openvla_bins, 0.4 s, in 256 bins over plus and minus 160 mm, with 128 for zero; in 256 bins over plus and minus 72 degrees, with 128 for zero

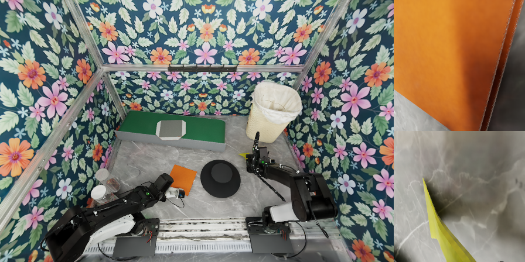R 302 176 964, -5 2 100, 5 100 -2, 50. L -162 291 875, 11 8 99, -20 98 -5, 32. Camera 898, 1 -64 -77

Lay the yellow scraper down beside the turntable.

131 143 116 127 128 129 137 126 130 127 127 127 128 91
